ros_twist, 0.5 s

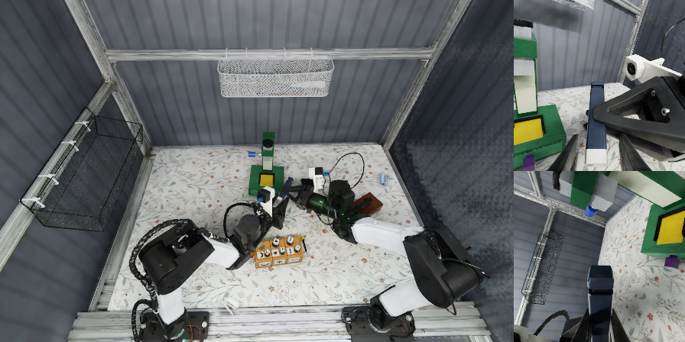R 354 -54 189, 57 80 -19, 20 -35 -92, 17. L 332 -31 178, 80 -59 3, -59 -79 20, 36. Camera -122 54 880, 63 -1 -77, -2 -100 -1

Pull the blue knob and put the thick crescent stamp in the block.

right_twist: {linear: {x: 0.000, y: 0.000, z: 0.000}, angular: {x: 0.00, y: 0.00, z: 0.00}}
right_gripper: {position: 0.000}
left_twist: {linear: {x: 0.000, y: 0.000, z: 0.000}, angular: {x: -0.01, y: 0.00, z: -0.01}}
left_gripper: {position: 0.000}
